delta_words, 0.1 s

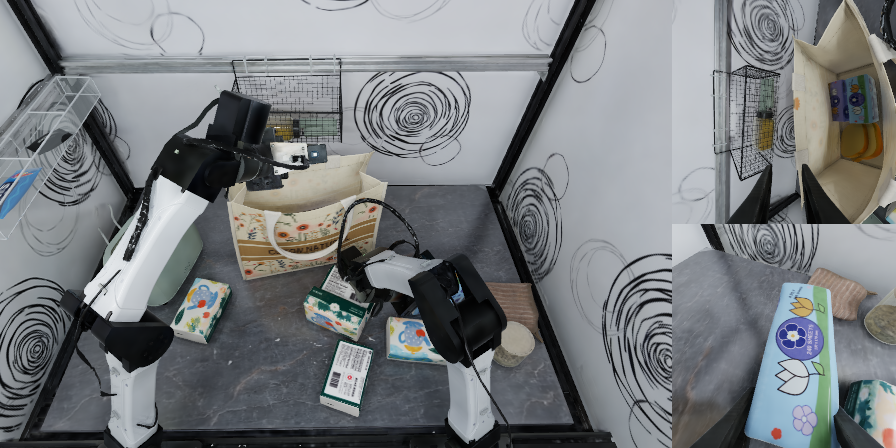R 205 806 473, 74 58 35, 43 -1 -90, 52. L -102 478 565, 27 57 77, 12 78 -62, 30. Camera 879, 0 77 64, 100 -1 0

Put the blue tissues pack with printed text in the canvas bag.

R right 0 close 5 L left 8 down 2 near 10 tipnear 2 ccw 3 tipright 2 open 12
